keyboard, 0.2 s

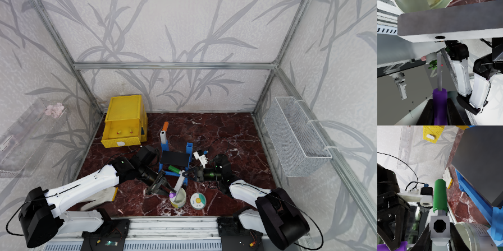R -8 746 314, -98 18 7, 19 93 31, 22. L -64 692 213, 79 45 -41, 58 -34 74, 16. Camera 903, 1 77 64, 100 -1 0

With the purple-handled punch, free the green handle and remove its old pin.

R> x10 L> x16
